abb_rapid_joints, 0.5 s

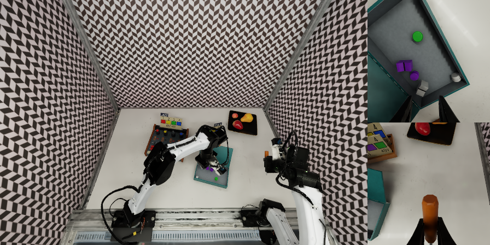R joints -17 39 43 -53 -12 -14, 214 -333 184, 65 0 -76, 0 -100 0, 15. L joints -54 126 110 -74 6 84, 235 -50 85, -11 -7 -99, -66 75 2, 34. Camera -123 71 879, 64 0 -77, -1 -100 0
T_ROB_R: MoveAbsJ [-17.1,39.4,43.2,-53.1,-11.9,-13.5], vmax, fine, tool0;
T_ROB_R: g_MoveTo 15.2;
T_ROB_L: MoveAbsJ [-53.6,125.6,109.5,-73.9,6.2,84.0], vmax, fine, tool0;
T_ROB_L: g_MoveTo 33.6;

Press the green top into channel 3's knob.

T_ROB_R: g_MoveTo 0.0;
T_ROB_L: MoveAbsJ [-61.1,132.6,116.2,-73.1,8.5,89.3], vmax, fine, tool0;
T_ROB_L: g_MoveTo 34.0;
